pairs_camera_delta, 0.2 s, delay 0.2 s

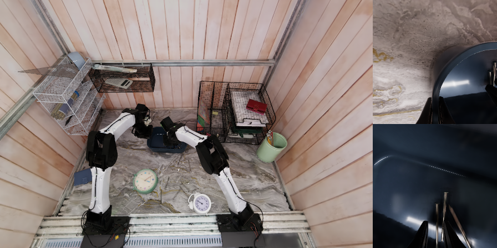R -104 117 1016, -25 35 90, 95 -9 29, 19. L -230 81 1004, 19 53 82, 98 -8 -18, 5. Camera 882, -1 -63 -77

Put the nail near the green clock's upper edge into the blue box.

R: position x=+15 y=-28 z=-62 rotation rx=-3.2 ry=+3.1 rz=+0.3 grip=+2 | L: position x=-1 y=+3 z=+3 rotation rx=-0.2 ry=-1.3 rz=+0.0 grip=-5
